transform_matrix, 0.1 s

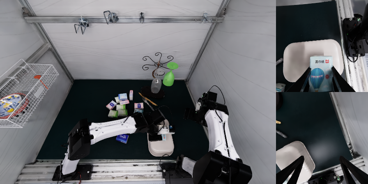R 243 -410 166, 26 -11 -96, -41 -91 -1, 89. L 165 -200 119, -4 -55 -83, -100 8 -1, 42. Camera -55 -60 793, 64 -1 -77, -2 -100 0
right matrix: 0.874 -0.408 0.264 0.243 -0.392 -0.913 -0.111 -0.410 0.286 -0.007 -0.958 0.166; gripper: 0.089
left matrix: -0.073 -0.996 -0.042 0.165 -0.832 0.084 -0.549 -0.200 0.550 -0.005 -0.835 0.119; gripper: 0.042

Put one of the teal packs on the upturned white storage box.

right matrix: 0.874 -0.407 0.264 0.243 -0.392 -0.913 -0.110 -0.410 0.285 -0.007 -0.958 0.166
left matrix: -0.091 -0.994 -0.059 0.152 -0.797 0.109 -0.595 -0.212 0.597 -0.007 -0.802 0.111; gripper: 0.037
